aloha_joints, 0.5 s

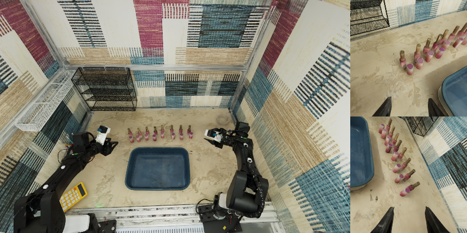R joints -25 76 55 -33 -59 -85, 336 -308 207, 64 63 -43, 75 -41 52, 44. L joints 1 80 50 -9 32 22, 389 224 166, 66 -51 -55, -60 -80 3, 50. Camera -116 -48 911, 65 -10 -75, -14 -99 2
[0.012, 1.400, 0.877, -0.161, 0.553, 0.383, 0.53, -0.445, 1.327, 0.961, -0.577, -1.022, -1.492, 0.47]

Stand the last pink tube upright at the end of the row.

[0.110, 1.358, 0.887, -0.242, 0.684, 0.495, 0.53, -0.445, 1.327, 0.961, -0.577, -1.022, -1.492, 0.47]
